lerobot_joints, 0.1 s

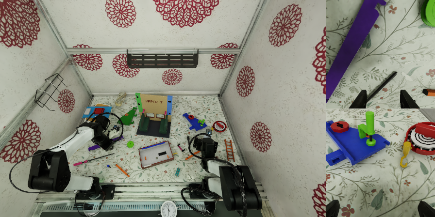R joints 1 70 6 28 13 9, 287 -337 46, 82 -21 -54, -25 -97 0, 93. L joints -6 82 51 -56 3 26, 238 274 72, 7 -4 -100, -54 -84 0, 40. Camera -130 -64 879, 64 0 -77, -1 -100 0
{"right_j1.pos": 1.2, "right_j2.pos": 70.3, "right_j3.pos": 5.8, "right_j4.pos": 28.4, "right_j5.pos": 13.3, "right_j6.pos": 8.7, "right_grip.pos": 100, "left_j1.pos": -6.0, "left_j2.pos": 81.9, "left_j3.pos": 50.8, "left_j4.pos": -55.6, "left_j5.pos": 2.6, "left_j6.pos": 25.9, "left_grip.pos": 43}

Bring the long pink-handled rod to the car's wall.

{"right_j1.pos": 1.2, "right_j2.pos": 70.3, "right_j3.pos": 5.8, "right_j4.pos": 28.4, "right_j5.pos": 13.3, "right_j6.pos": 8.7, "right_grip.pos": 100, "left_j1.pos": 1.3, "left_j2.pos": 79.2, "left_j3.pos": 47.1, "left_j4.pos": -55.8, "left_j5.pos": 5.3, "left_j6.pos": 46.4, "left_grip.pos": 42}
